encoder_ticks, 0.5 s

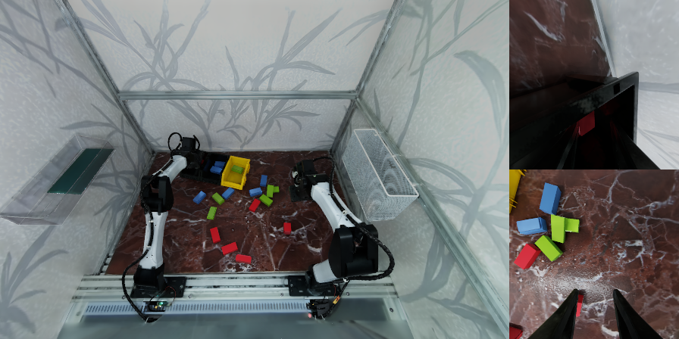R joints 7 86 67 -51 0 -1, 337 -268 133, 35 5 -93, 13 -99 0, 43. L joints -5 146 125 -29 -1 -74, 644 247 51, 64 -5 -76, 71 -35 62, 42. Camera -119 -69 881, 63 -1 -77, -1 -100 0
2128,3021,2812,1473,2049,2037,43,1991,3704,3473,1723,2037,1209,42

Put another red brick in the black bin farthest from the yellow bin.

2128,3021,2812,1473,2049,2037,43,1954,3546,3451,1611,2015,1289,56
